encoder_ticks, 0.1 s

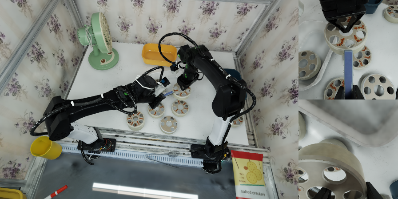R joints 24 110 101 -84 1 -22, 315 -159 150, -2 -2 -100, 73 -69 0, 43. L joints -58 77 57 -18 2 0, 218 -32 192, 42 -65 -63, -84 -54 0, 10. Camera -196 8 894, 49 3 -87, 7 -100 0
2316,3299,3194,1097,2062,1802,43,1392,2927,2693,1842,2065,2049,10

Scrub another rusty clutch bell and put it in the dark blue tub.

2315,3301,3196,1100,2060,1801,0,1391,2926,2692,1843,2061,2046,0
